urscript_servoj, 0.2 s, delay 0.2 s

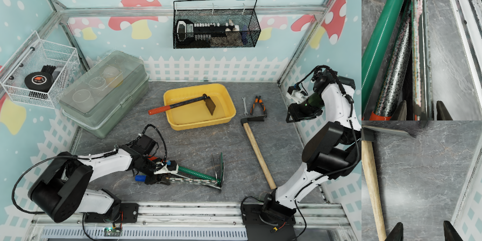R joints -24 105 99 -77 -6 -35, 345 -440 173, 16 3 -99, 19 -98 0, 41. L joints -32 79 27 -24 41 57, 128 92 29, -19 -67 -72, -98 11 16, 32. Camera -123 35 829, 57 0 -82, 1 -100 0
servoj([-0.4215, 1.8281, 1.7277, -1.3355, -0.1085, -0.6160]) # right
rq_move(145) # right
servoj([-0.5640, 1.3733, 0.4751, -0.4122, 0.7216, 0.9893]) # left
rq_move(169) # left

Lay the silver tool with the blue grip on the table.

servoj([-0.5630, 1.3650, 0.4770, -0.4302, 0.7240, 0.9895]) # left
rq_move(255) # left
